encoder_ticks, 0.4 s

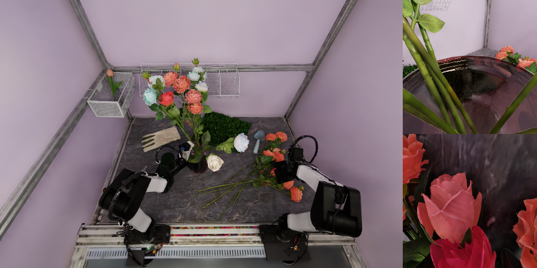R joints -14 81 39 -27 -11 64, 286 -343 38, 38 10 -92, -89 -22 -40, 59. L joints -24 91 25 63 25 1, 346 76 172, 66 -75 -6, -75 -66 1, 93. Camera -120 59 880, 63 0 -78, -1 -100 0
1893,2964,2486,1741,1924,2773,59,1778,3086,2334,2764,2337,2063,93

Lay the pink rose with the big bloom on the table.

1892,2936,2500,1699,1927,2768,60,1793,3053,2304,2762,2353,2063,93
